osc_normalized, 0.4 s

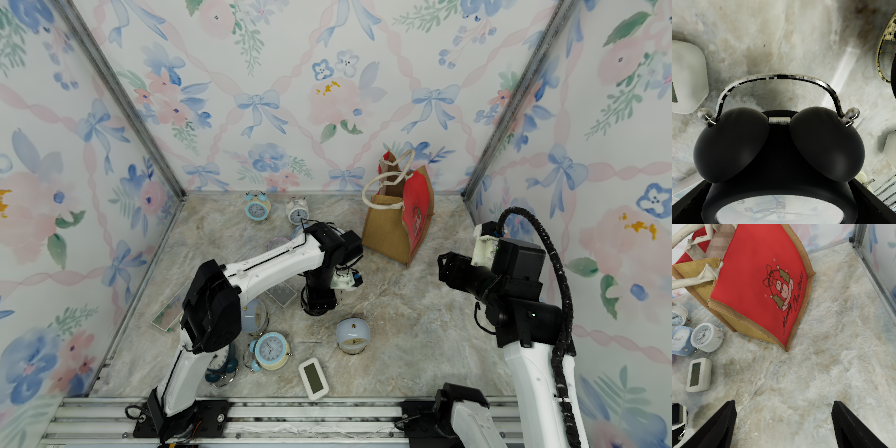R 274 -322 254, 77 6 -64, -14 -96 -26, 67. L 269 7 86, -4 16 -99, -98 -21 1, 84. Camera -46 -48 796, 63 0 -78, 0 -100 0

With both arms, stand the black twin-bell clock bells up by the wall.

[0.151, 0.203, -0.064, 0.234, -0.065, 0.103, -0.44, 0.078, 0.167, 0.102, -0.042, -0.045, 0.262, -0.34]
